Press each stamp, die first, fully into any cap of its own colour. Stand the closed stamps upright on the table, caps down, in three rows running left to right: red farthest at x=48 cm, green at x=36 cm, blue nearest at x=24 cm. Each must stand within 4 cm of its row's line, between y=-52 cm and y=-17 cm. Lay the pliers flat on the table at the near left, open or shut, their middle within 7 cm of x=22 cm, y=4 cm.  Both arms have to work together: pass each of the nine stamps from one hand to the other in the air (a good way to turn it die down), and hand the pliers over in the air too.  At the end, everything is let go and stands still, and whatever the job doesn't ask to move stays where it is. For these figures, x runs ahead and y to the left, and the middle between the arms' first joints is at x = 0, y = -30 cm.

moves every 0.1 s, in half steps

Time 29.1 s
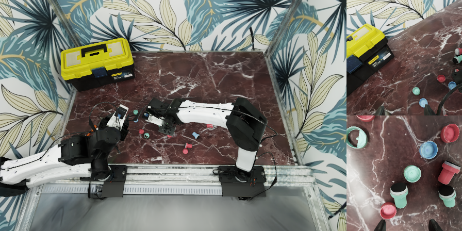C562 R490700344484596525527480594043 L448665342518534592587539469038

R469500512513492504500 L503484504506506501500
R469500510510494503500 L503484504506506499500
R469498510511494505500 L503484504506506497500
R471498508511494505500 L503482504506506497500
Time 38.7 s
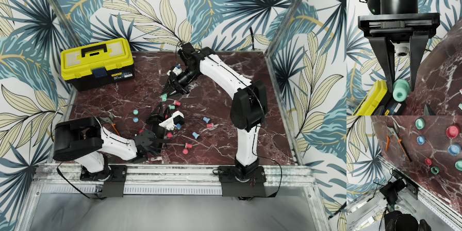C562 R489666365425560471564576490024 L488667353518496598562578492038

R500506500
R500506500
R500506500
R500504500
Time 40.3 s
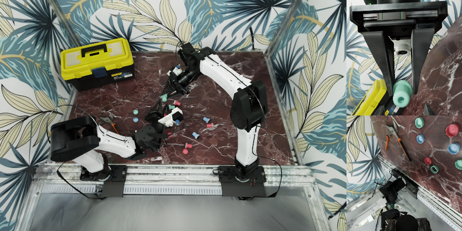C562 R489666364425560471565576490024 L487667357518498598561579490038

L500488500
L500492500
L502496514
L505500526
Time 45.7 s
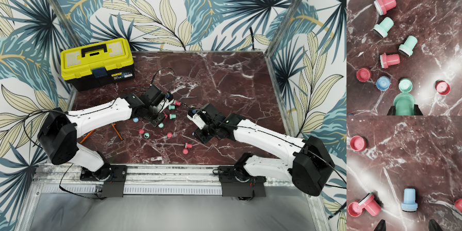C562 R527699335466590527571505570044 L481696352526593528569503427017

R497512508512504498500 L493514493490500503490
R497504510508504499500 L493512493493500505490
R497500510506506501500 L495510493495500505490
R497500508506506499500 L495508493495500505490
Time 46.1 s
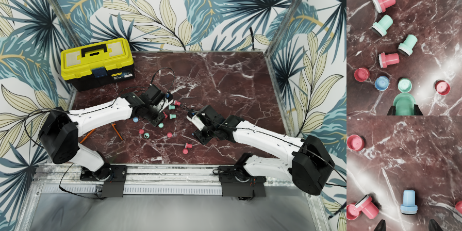C562 R526700335467590529571503571044 L481697352526593526569501427017

R499500508506506499500 L495508493495500505490
R499500506504504499500 L495508493495500505490
R501500506 L493506495497500504490
L495502495
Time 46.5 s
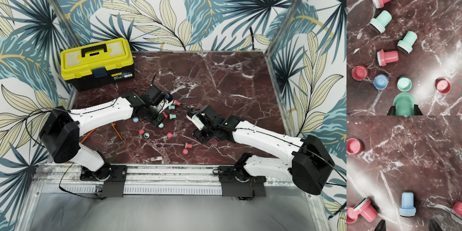C562 R526700336467589531572502570044 L481698351525594525569501427017

hold
hold
hold
L500496502
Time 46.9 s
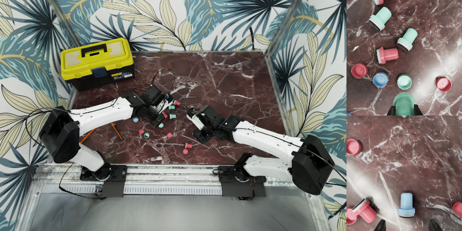C562 R526700336467589532572502569044 L480698351524594524569501427017

L501496504
L502496502
L502496502
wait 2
R498516502496502497500 L503516506503500496490
R495532505491502491500 L507534509507500493490
R493540507488504489500 L507544509509500491490
R491534509491504491500 L505550507509500491490
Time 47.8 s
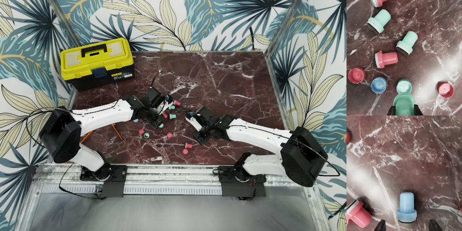C562 R527707335474593526572501569044 L481701351526593526569501427017

R493524507493504493500 L507534509507500493490
R497522504493502493500 L507520509505500495490
R499518504495502493500 L505512507
R497514504495502495500 L501512504
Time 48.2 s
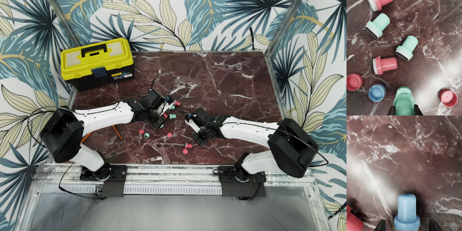C562 R527712335480596520573501568044 L482703352529591529569501427017

R497506506 L496514501
R495500507500500498500 L496514499
R495496509 L494514497
R495494507 L496512497
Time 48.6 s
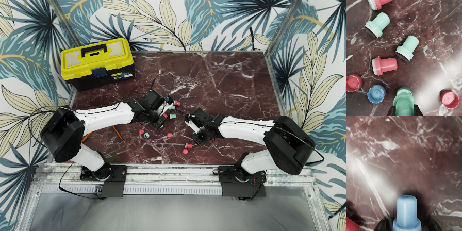C562 R528714334481596519573501568044 L482704352529591529569501428017

R495492509 L498506498
R493492509
R493490509 L498510498498500502490
R495492509 L496520497495500505490
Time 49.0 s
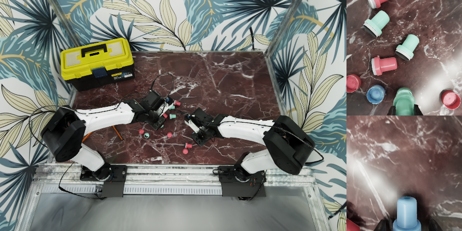C562 R527714335481596519573501568044 L482705352529592528569501427017

R497494506 L493532493493500507490
L491538493491500509490
R500498500500500500460 L491536491491500509490
R500500500500500500460 L493536493491500509490
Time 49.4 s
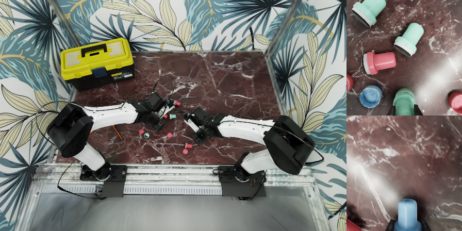C562 R527713336481596520573501568024 L481711351525594525569501427017

R502500498498500500477 L491532491491500509490
R502500498498500500476 L488534489489500510490
R495478505505500507476 L486532486489500512490
R485456510514500514490 L484532484489500512490
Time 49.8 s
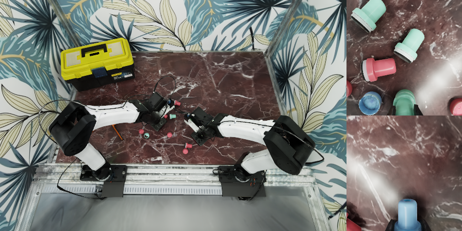C562 R527712336480596520573501568024 L482711353525593525569501427017

R485426510514500514490 L488490489498500502490
R489404510510500511490 L497446496509500491490
R489422508507498509490 L493422509509498491490
R492450503507496509490 L491402525507494493490
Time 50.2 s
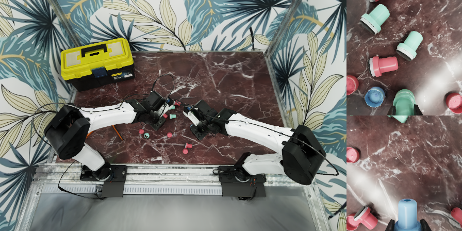C562 R524698339472592528573502568024 L481706353527592528569501428017

R499484494505496505490 L494420529503494496490
R494490499507492509490 L490446544500490500490
R485490506512490515490 L480472549498486502490
R477486511517488520490 L476488564496482503490
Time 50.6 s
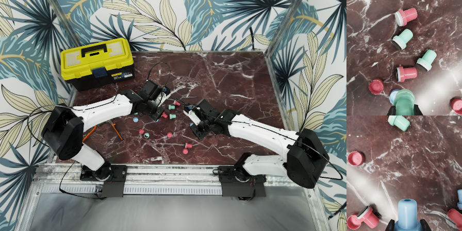C562 R523696340468590531572501570024 L479698362527591532575502433017

R472484516519488524490 L479496571496482503490
R466482519522486527490 L482498573496482501490
R464480521522486529490 L484496573498482500490
R462480521522486529490 L486504573500482498490
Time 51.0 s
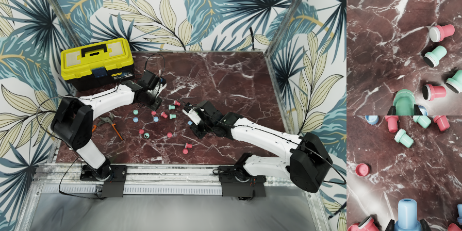C562 R520695342459583537568501573024 L475700374521592533582502442017

R461476521524486529490 L487514570500484498490
R461474521524486529490 L494522547500488498490
R461472521524486531490 L504524530502494498490
R461470523526486531490 L510524513500498498490
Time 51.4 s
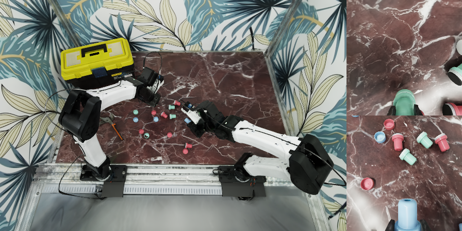C562 R516693345449575542565501576024 L473705381519593533585502447017

R459468522527486533490 L507528505496498501490
R459466522527486533490 L504538497492498503490
R459464522527486533490 L501542492489498506490
R461464521527486533490 L501540490489498506490
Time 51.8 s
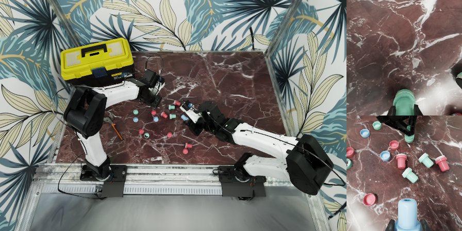C562 R512691347439564547561501579024 L473711381517594530585502447017

R461466521526484531490 L499540490489498506490
R462468519526484531490 L501518492494498503516
R460464519529484532490 L501500494498498500516
R460462517529484532490 L501498490496498501514
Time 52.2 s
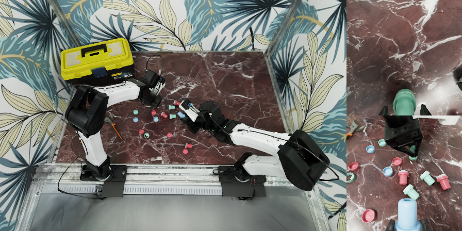C562 R509689351430552549558500582025 L473712382517594530585502447031

R462458519529484532490 L501492492
R464456517529484532490 L504462497505498495500
R466454515529486532490 L506432503513498490500
R473460508526486527490 L507424505515498490500
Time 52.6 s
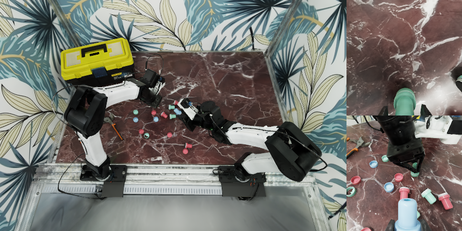C562 R504688354423540550554499584025 L474709382518593532585502447031

R475458507526488525490 L509406495510498487500
R479458507526488525490 L511402480502498486500
R479462507523488523490 L512402472496498486500
R480466505521488523490 L519396461491498479500
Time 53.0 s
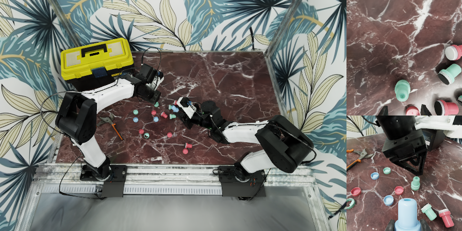C562 R501685356419530550551497586025 L474698381523591535585499447031

R480464505523488523490 L523398448488496473500
R482462502523488523490 L524406438484498470500
R482460502523488523490 L527408432482498468512
R482456502524488525490 L533408429481498466512
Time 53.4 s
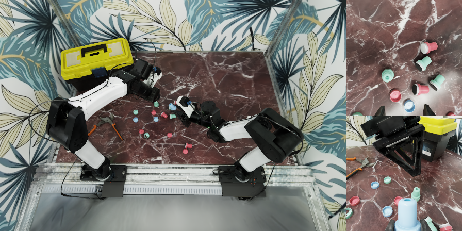C562 R499684358415521549549495587025 L476686374534589530585485449040

R482456502524488525490 L533410429483498466507
R482454502523490523490 L535412431483498466500
R484450502521490523490 L532418439486498470500
R486448502521490521490 L531428445486498474500
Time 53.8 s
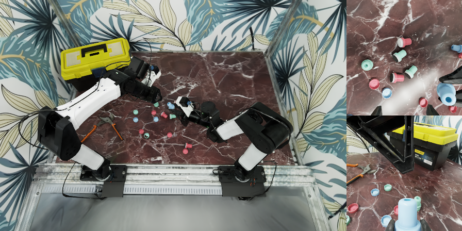C562 R497683359413513547546492588025 L480677366545586525583471452043

R488450502519492520490 L526436454489500477500
R490458499517492518490 L523442459489500479500
R492464499512494517490 L520446465492500483500
R492458499512494515490 L528442468494500483500
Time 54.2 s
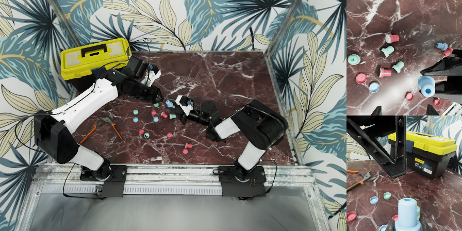C562 R495680360411507546545490589025 L482673362550584521581463455043

R494448499510494515490 L536438471496500482500
R496452497510494513490 L531444476498500484500
R499458494508496511490 L522454481498500488500
R501466494507496509490 L510464485499500490500
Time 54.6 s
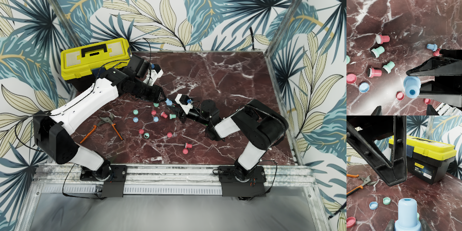C562 R494677361411504545545489589025 L485670361554582519579459456043

R501470494505496509490 L508466485501502492500
R501474494505496507490 L508466487501502492500
R501474494505496507490 L508466487501502492500
R501476494505496507490 L509470489501502494500
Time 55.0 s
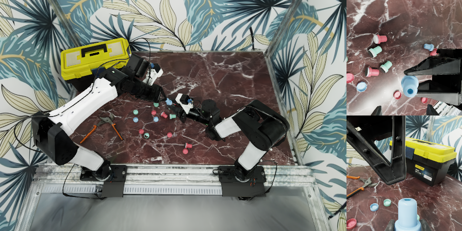C562 R494676360411502545544489589025 L486667360555581519578457455043

R501480496505498505490 L505480491
R500488498 L503492496
R500496498
hold
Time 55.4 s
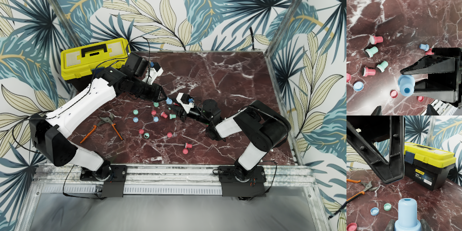C562 R495674360410499544544488589025 L486665359557580519577456455043

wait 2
R500504500
R500504500
R502504500 L500504502
R502504500 L500504502
R502504500 L500504502
R500504500 L500504502
R500506500 L511510505
R500504500 L521516509
R500504500 L528526512
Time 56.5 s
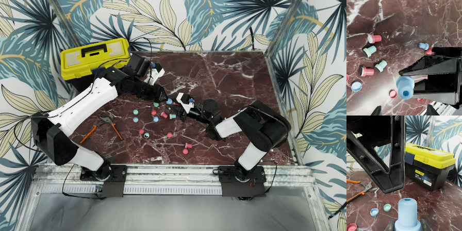C562 R495673360410499544544488589025 L488666359557581517577455455043

R500504500 L529528518
R500504500 L522522517506496499500
R502504500 L514520516506496499500
R502504500 L506518511
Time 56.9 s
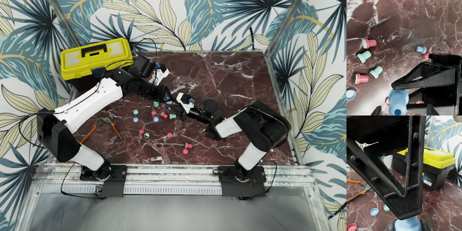C562 R495674360410499544544488589025 L492668360558579518576455454043

L499520508
L497520506
L495520505
L495520505
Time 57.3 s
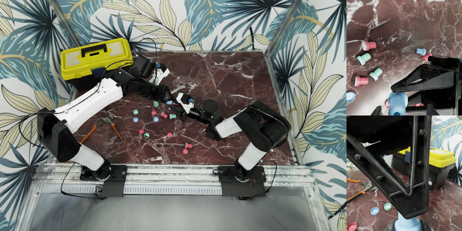C562 R495674360410500544544489589025 L493668361558579519576455454043

L494520503
L494516503
L496508503
L498504502500498502460
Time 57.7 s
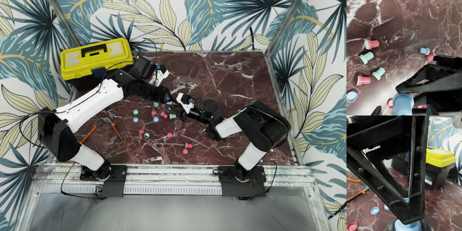C562 R495674360410500544544489589025 L492670361557580519577456455033

L500502502500498500460
L500502500498500500479
L502500500498500500484
L502500500498500500484
L500500500498500500484
R498498500502500502520
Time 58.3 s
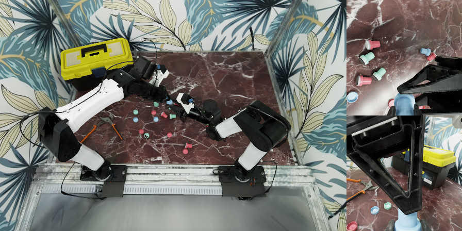C562 R495674360410500544544489589025 L492671361556580520578456455017

R500498500502500502520
R500498502502500502518
L500494498
R515504492 L494484497
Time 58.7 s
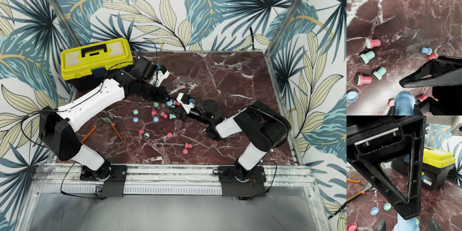C562 R495674360410499544544488589044 L492672361556581519578456456017

R532510486 L487474496
R554516479499498494500 L489474495
R563508475501494492500 L492476497
R565506475502488484500 L490492497506504501490
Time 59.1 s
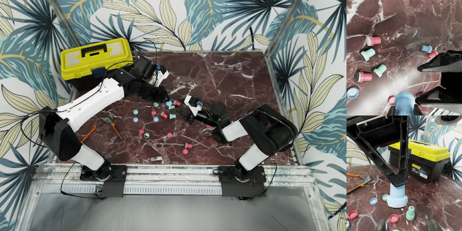C562 R504675358411501546545487588044 L491671360555582518579457456017

R561526476497482474500 L484502498509506507490
R560550478491478463500 L476516499510510515490
R559570476484476456500 L466532499513512522490
R559580472479474450500 L459544497512512527490
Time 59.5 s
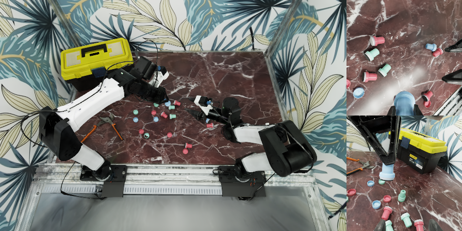C562 R516677358411513543540479589044 L489673360551584518579462452017

R557576472479472450500 L457554498510512531490
R557572472479470450500 L457554498510512531490
R560576466477470451500 L458556500512512531490
R561574461477470453500 L458560500510514533490
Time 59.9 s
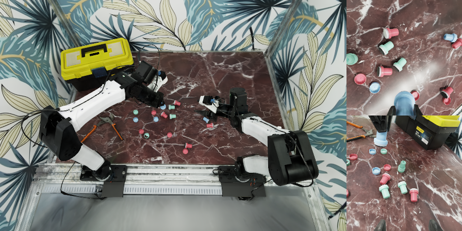C562 R527684360415537537528473592044 L484680360541589520581474447017

R563572455476468455500 L460560499510514533490
R562570453476470455500 L464558501510514533490
R562564451476470457500 L464558499510514531490
R542546454480476468500 L474542501509512523490
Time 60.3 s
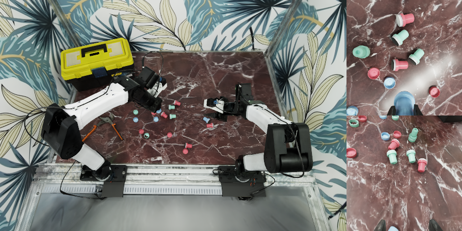C562 R537691359422557526513474596044 L479688360530593520581487442017

R539542458482480472500 L476536503509510521490
R537538463482482474500 L480532505510510517490
R539536473485486476500 L480536503508510517490
R531526478485488480500 L482532500506508515490
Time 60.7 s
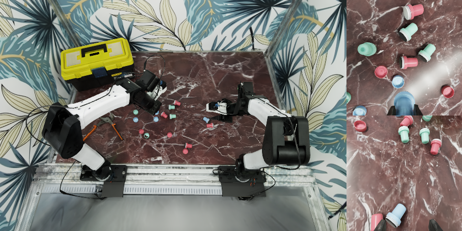C562 R543696358429568519503475597044 L477692360524595522579494439017

R523524477486490486500 L488528502506506511490
R517522478486492488500 L490524501505506509490
R515522480487494492500 L492524499503506508490
R513518480487494492500 L492524499503506508490
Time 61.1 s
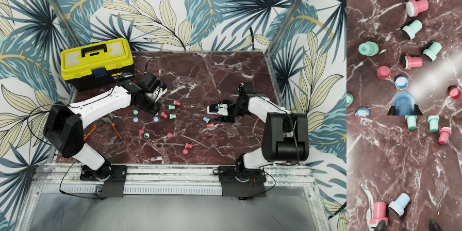C562 R545700357433573517498476597044 L476694360522595523579497438017

R514518482487496494500 L492524499503504508490
R512516484487496494500 L492524497503504508490
R510514485487496496500 L492524497503504508490
R506510483488498498500 L494518497503504506490
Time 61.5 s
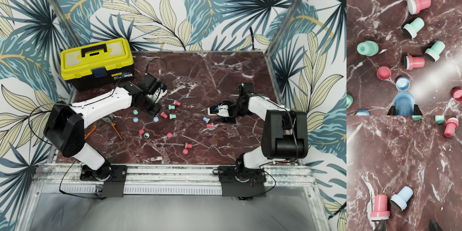C562 R547702357436575516496476597044 L475696360520595524578499438017

R504504483488498500500 L494514499503504506490
R502502484486500500500 L494512499501504504490
R500502484486500502500 L494512497501504506490
R500500484486500502500 L494512497501504506490
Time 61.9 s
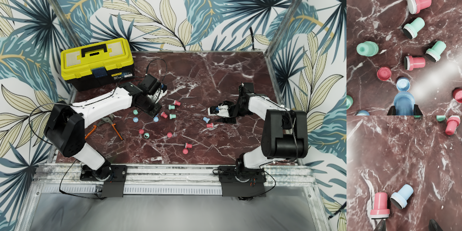C562 R548702357437576515495476597044 L475697361520595524578499437017

R500500484486500502500 L494510497
R498500484488500502500 L496506499
R498500486490500501500
R498500488494500501500
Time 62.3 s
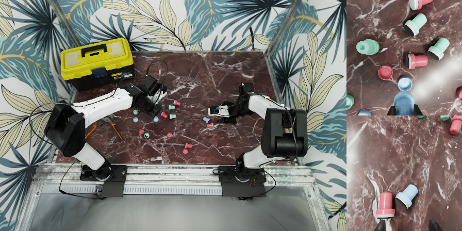C562 R548702355436576512495481598044 L475697360519595524577501436017

R497500494
hold
hold
hold
R497510492496498501500 L502516502503500496490
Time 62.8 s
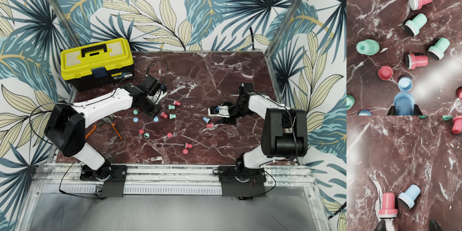C562 R548702355436576511495482598044 L475698360519595524577501436017

R494522485490498501500 L503530504507500493490
R493532477486498502500 L503534504509500491490
R490536471484500502500 L508524511513500488490
R491528475488500502500 L515502518513498488490
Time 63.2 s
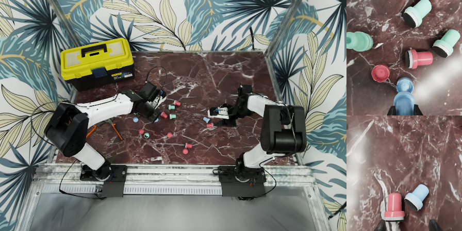C562 R548706353436577506495488599044 L474705359519595525577501436017

R492518483494500501500 L515490520511498490490
R493510491 L512484517509498491490
R495508491 L508486513505498493490
R495508491 L505488509505498495490
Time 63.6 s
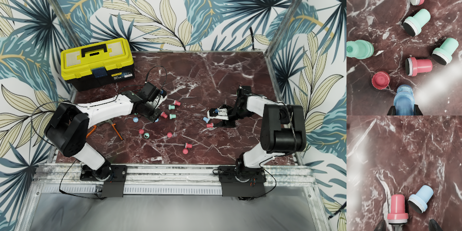C562 R547707352436577506495488599044 L475705360522594528577501436017

R495508491 L503488506
R495506493 L503490506
R497502496 L501490504
L500490502
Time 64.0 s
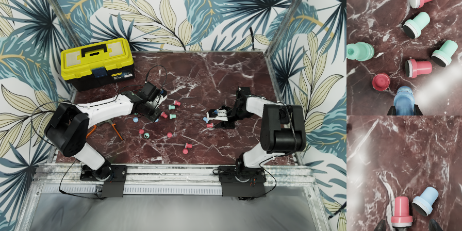C562 R547708351436577505495490599044 L475705361522593529577501436017

L500492502
R499514494492500501500 L498502500498500500490
R498528486484500500500 L496518499494500503490
R498532484482498500500 L495530495491500507490
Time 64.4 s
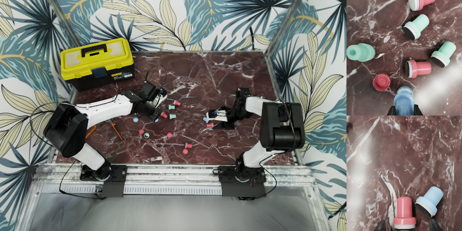C562 R547710350436577502495494600044 L475704361523593529577501436017

R500528486484498502500 L493542493487500510490
R501516492490500501500 L490552489485500512490
R501510494494500501500 L490554489485500512490
L490548489485500510490
